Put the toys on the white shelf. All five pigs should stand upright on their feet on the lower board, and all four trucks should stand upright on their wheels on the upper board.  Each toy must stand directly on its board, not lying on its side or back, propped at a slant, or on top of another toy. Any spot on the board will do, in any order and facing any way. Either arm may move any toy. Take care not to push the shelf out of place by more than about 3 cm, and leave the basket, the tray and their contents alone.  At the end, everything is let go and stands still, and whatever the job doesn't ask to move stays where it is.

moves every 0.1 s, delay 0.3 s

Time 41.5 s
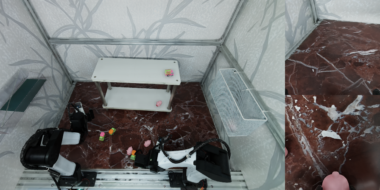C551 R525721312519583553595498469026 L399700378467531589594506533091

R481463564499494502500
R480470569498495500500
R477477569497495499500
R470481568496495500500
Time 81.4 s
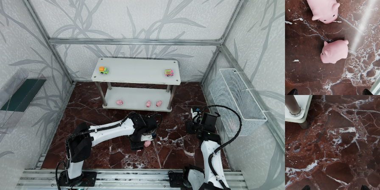C551 R574692348495572569600500507053 L489705320489599497522499402069

L497499499
hold
hold
hold
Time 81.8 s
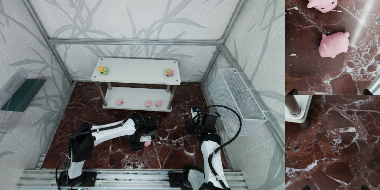C551 R574692348495572569600500507053 L487706320484599496522499402069

hold
L500500499499497500500
L500499497499493501500
L501499496498488503500
L502500495498484504500
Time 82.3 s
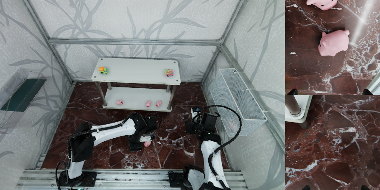C551 R574692348495572569600500507053 L487706320483598496522499402069

L502502493497481504500
L502502491497480505500
L503502491496479504500
L505502492496479504500
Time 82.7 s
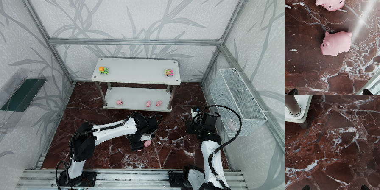C551 R574692348495572569600500507053 L487705320482598494532501405069

L506505493496479503500
L507507494496479503500
L508515498497484501500
L509521501497489500500
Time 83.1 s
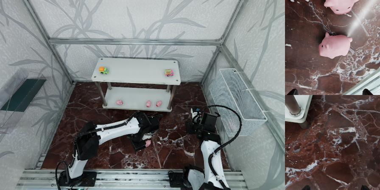C551 R574692348495572569600500507053 L489706319480597490550501413069

L509526504498494500500
L510529505499497499500
L509529504
L507527504499499499500
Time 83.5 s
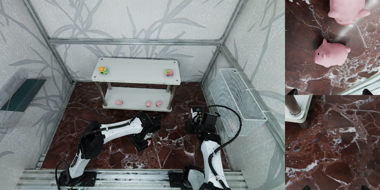C551 R574692348495572569600500507053 L491709318479597485561501421069

L503524503
L501523501498499501500
L498518500497499501500
L497514499497499502500
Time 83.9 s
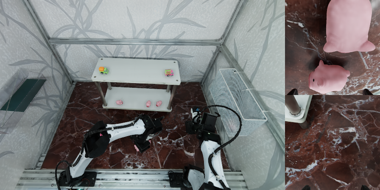C551 R574692348495572569600500507053 L494716319480597486562501421069

L496510499497499501495
L496508499498499501495
L496507499498499501491
L496507499498499501491
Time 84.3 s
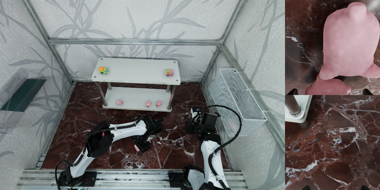C551 R574692348495572569600500507053 L495720320479597485562501421069

L496507499498499501491
L496506499498499501491
L497504499498499500491
L499502499499500500491
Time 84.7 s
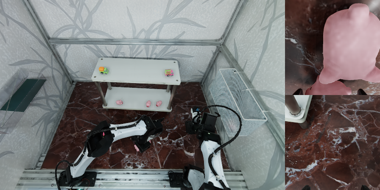C551 R574692348495572569600500507053 L495721320479597485562501421057

L500501499499500500491
L501500499500500500491
L501500500500500500491
L500500500500500500495
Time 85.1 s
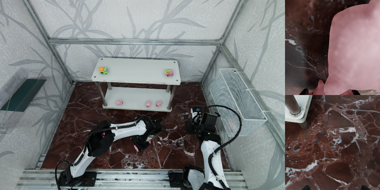C551 R574692348495572569600500507053 L493722320479596483563500422044

L501500500500500500495
L501500500500500500495
L500500500500500500506
hold
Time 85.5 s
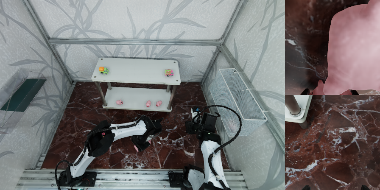C551 R574692348495572569600500507053 L493722320479596483563500422043

hold
L502496502501500499500
L503492504503499498500
L504482514509496491500
L505473524515492485500
L500465537523487478500
L497458548529483472500
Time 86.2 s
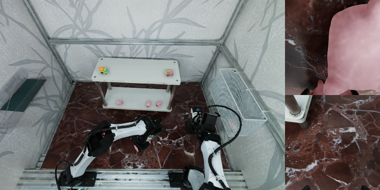C551 R574692348495572569600500507053 L493722320479596483563500422043

L494457556532481472500
L496458560533480473500
L500460564534479475500
L500461564535478477500
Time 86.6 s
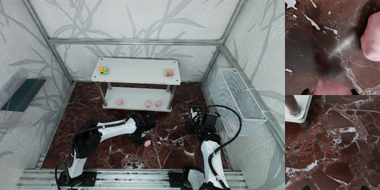C551 R574692348495572569600500507053 L490716327496600496572500430043

L499458565536477478500
L498453566538476478500
L497450567539476479500
L496448567540475481500
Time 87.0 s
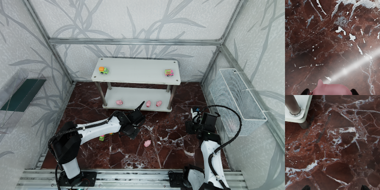C551 R574692348495572569600500507053 L485709341513596523584501446043

L496451568540477483500
L496452568540479486500
L496456569538482488500
L497460570536484490500
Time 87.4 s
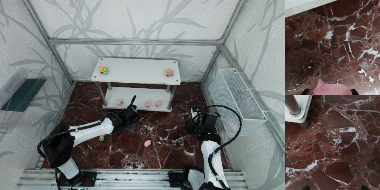C551 R574692348495572569600500507053 L483703356518583552594502465043

L498471569532487492500
L497476567530489493500
L499479561527491493500
L502479557526492493500
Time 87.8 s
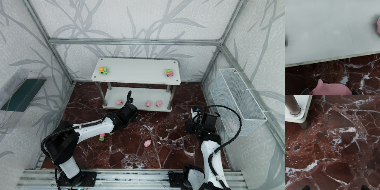C551 R574692348495572569600500507053 L482698374513564575598502481043

L504480546522494493500
L505485537517495493500
L501491523511497496500
L498498514506497498500
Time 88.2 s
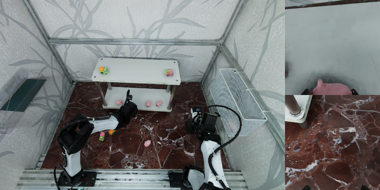C551 R574692348495572569600500507053 L480704388508554584599504488043

L498498508504498500500
L498498506503498500500
L497498505
L497498504
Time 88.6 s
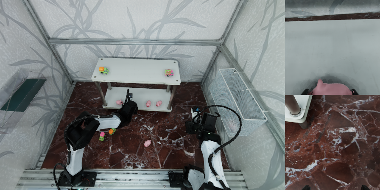C551 R574692348495572569600500507053 L481704395508545589600500491043

L497498504
L497498504
L498498504
L498498503
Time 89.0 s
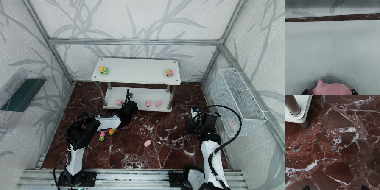C551 R574692348495572569600500507053 L481704396508544589600500491043

L498498502
L498498501
L499498501
L499498501
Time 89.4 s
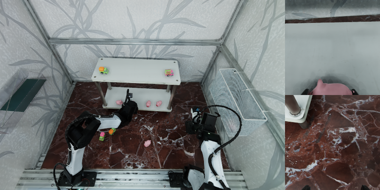C551 R574692348495572569600500507053 L481704396507543590600500492043

L499498501
L499498500
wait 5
L501499500500500500528
L501499500500500500528
L501497500500500499516
L502494501
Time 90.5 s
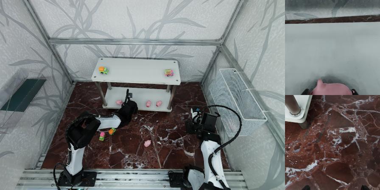C551 R574692348495572569600500507053 L480704397506543590600501493048

L502493502
L502493502
L500492495501500499500
L498491488500499499500
L502489471497505501500
L505486454494511503500
L502481441489526503500
L500478435485540502500
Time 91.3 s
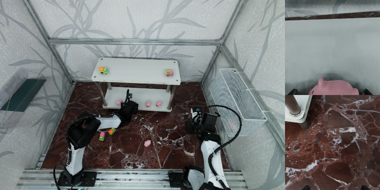C551 R574692348495572569600500507053 L479705395505545589600503493069

L485481435483551502505
L474487437482556503505
L467500436485558504500
L467510430487560504500
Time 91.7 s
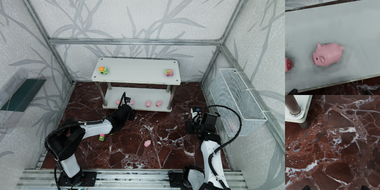C551 R574692348495572569600500507053 L477699379523554581596504471070

L468517426491559503500
L468517426495557500500
L469514429499551497500
L470512431501546494500
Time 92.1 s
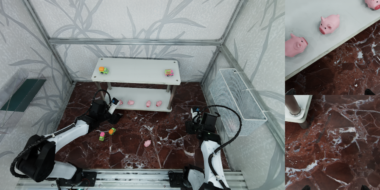C551 R574692348495572569600500507053 L461694369547564561578502438074

L472510433503540491500
L474509436503535489500
L476508443502528489500
L477504450503523488500
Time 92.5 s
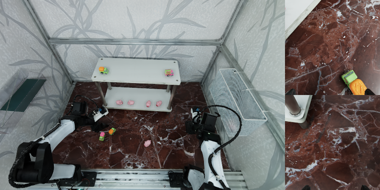C551 R574692348495572569600500507053 L442700354565569533544501410074

L482499462503517489500
L486499471503513489500
L498499481501507490500
L505501488499503490500
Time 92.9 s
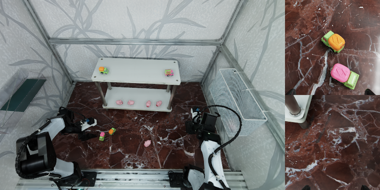C551 R574692348495572569600500507053 L427706341572567519525501403074

L510497491498501491500
L512496492497500491500
L512494492497499491500
L511494492496499491500
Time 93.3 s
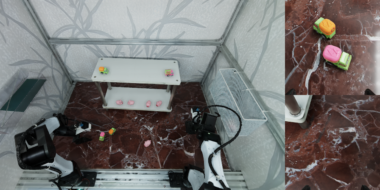C551 R574692348495572569600500507053 L422709338574565516518503402074

L512494492496499491500
L512494492496499491500
L511495492496499491500
L509496493497499493500
L506497495498500495500
L503497498
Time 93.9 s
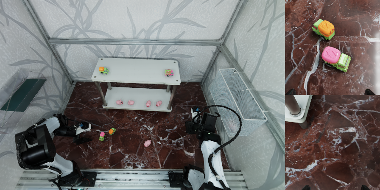C551 R574692348495572569600500507053 L423709337576563515518502402074

L501498499
hold
hold
hold
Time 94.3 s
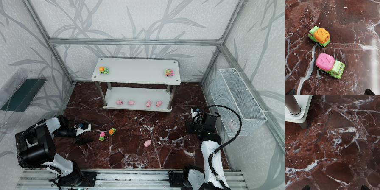C551 R574692348495572569600500507053 L425708336579559514518499402074

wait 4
L500503504500499501500
L501505508501497501500
L505509510501497501500
L509513511501496501500
L514515510
L516515511502498500500
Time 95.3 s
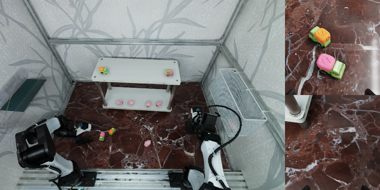C551 R574692348495572569600500507053 L425708336579560515519499402074

L516514512503498500500
L516514513503498500500
L515513511503498500500
L514513511502498500500
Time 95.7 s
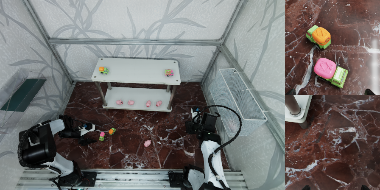C551 R574692348495572569600500507053 L429713337578560514520498402074

L512510509
L511509508
L508506506502499499500
L506504504
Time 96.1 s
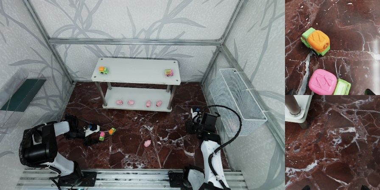C551 R574692348495572569600500507053 L434717338578561514519498402074

L504502504502500499495
L503501504502500499495
L503500504501500499491
L503500504502500499491
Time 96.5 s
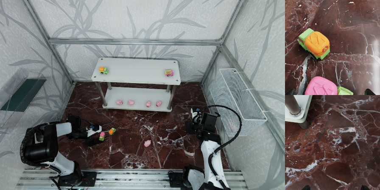C551 R574692348495572569600500507053 L436719338578561515520498402073

L503499504502500500491
L503499504502500500491
L502499503502499500491
L501499502501499500491
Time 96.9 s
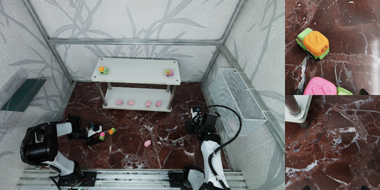C551 R574692348495572569600500507053 L436719338578561514520497402061

L500499501501499500491
L500498501501500500491
L500498500501500500491
L500498500501500500495
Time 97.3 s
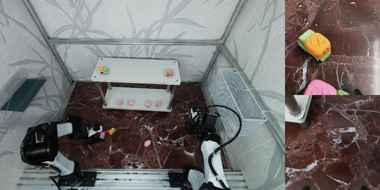C551 R574692348495572569600500507053 L437720339578560515520498402050

L500498500501500500495
L501492495495498498495
L502486490490497497506
L498467494488490496500
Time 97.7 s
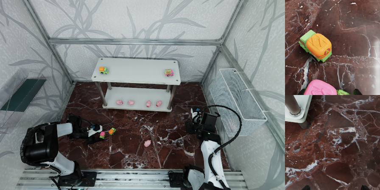C551 R574692348495572569600500507053 L437719339578560516521499402049

L493451501488484496500
L488434516492476497500
L484425526494470497500
L490423530496469498500
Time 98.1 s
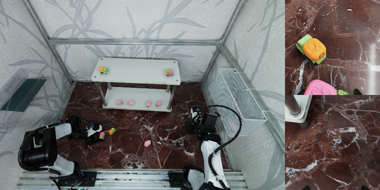C551 R574692348495572569600500507053 L437714337579560516525493403049

L494423534497470499500
L501425535496471500500
L505426536496472501500
L506428536497470501500
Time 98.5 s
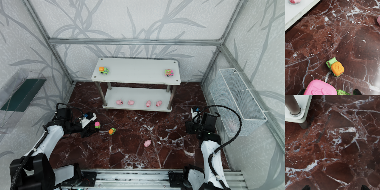C551 R574692348495572569600500507053 L435689344574557536548494412049

L505428536498469502500
L503428537499467503500
L502427540500466504500
L501430545501464504500
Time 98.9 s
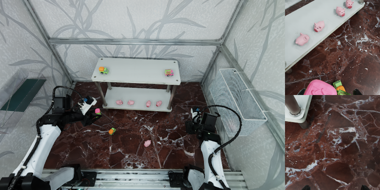C551 R574692348495572569600500507053 L441665352566557549563492423049

L500432547502462505500
L500435553505459504500
L500435558508457504500
L503447569511456502500
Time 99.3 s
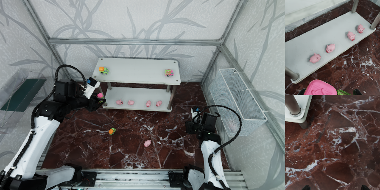C551 R574692348495572569600500507053 L449641361554558562578493438049

L506456578514455500500
L508479578515460498500
L509493575516464497500
L503507556514474498500
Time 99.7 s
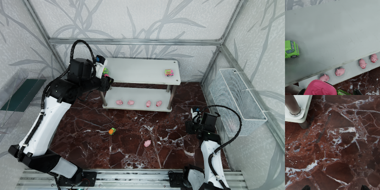C551 R574692348495572569600500507053 L459623377533554577593497463049

L501505543514482498500
L495503524511489499500
L493501515508492500500
L492497508506494501500
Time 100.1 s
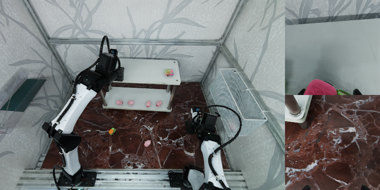C551 R574692348495572569600500507053 L468630396513552584599500485049

L491497506504494502500
L491497506503494502500
L491497506503494502500
L491497506503494502500
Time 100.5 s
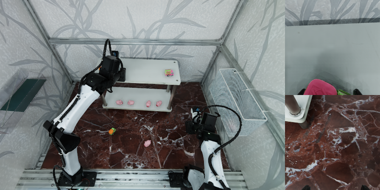C551 R574692348495572569600500507053 L469632400511548587599499488049

L491497506503494502500
L491497506503494502500
L493498505503495502500
L495498505502496501500
L498498504
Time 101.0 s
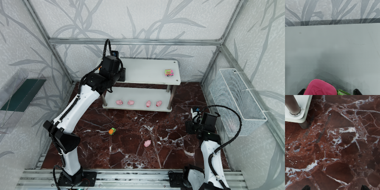C551 R574692348495572569600500507053 L468632400510548587599500489049

L500498503
L501498502
L501498502
L502498501
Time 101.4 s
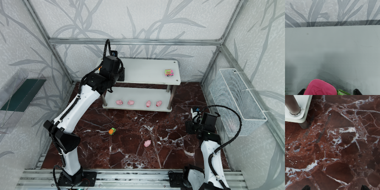C551 R574692348495572569600500507053 L466632400505547588600502493049

L502498500
L502498500
hold
hold
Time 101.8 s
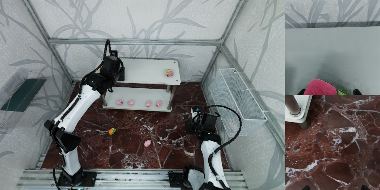C551 R574692348495572569600500507053 L466632401505546588600502494049

L500498498
L500498498
L500499498
L500498498
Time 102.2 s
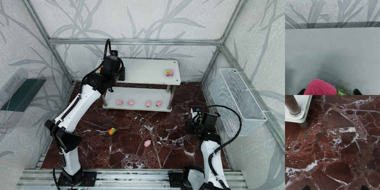C551 R574692348495572569600500507053 L466632401505546589600501494049

L500498498
L500499498
L499499499
L499499499
hold
L500499498
hold
L499499499500500500521
L498499499500500500521
L499499499500500500513
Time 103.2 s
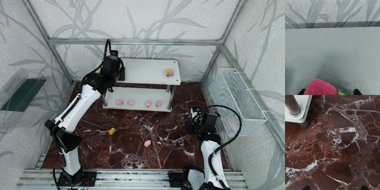C551 R574692348495572569600500507053 L467632401506547588600501493049

L500498499
L500498499
L499498499
L495498492498499501500
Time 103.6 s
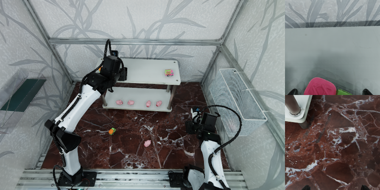C551 R574692348495572569600500507053 L467632401506547588600501493069

L491498485496497503500
L491484472497496502500
L492467462500495501500
L504461451504497497500
L512465444507498494500
L522496440502503494495
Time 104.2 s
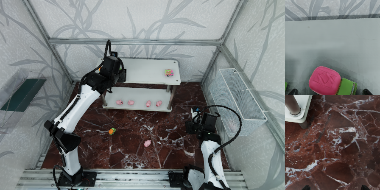C551 R574692348495572569600500507053 L466632397504551586600503494069

L531526442497508495495
L536552450493513498492
L539563457493516499495
L539566460493519500500
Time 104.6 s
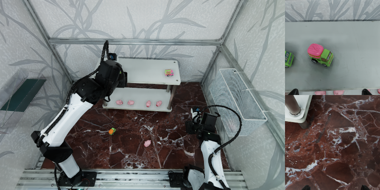C551 R574692348495572569600500507053 L471622377511547588599497489066

L539564460494521499500
L538561461495522499500
L538561461495523499500
L538562461496524500500
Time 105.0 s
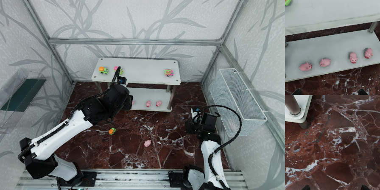C551 R574692348495572569600500507053 L480644360524557579596499472060

L538563460496524500500
L537564459497524500500
L537563458497524500500
L534562459498523500500
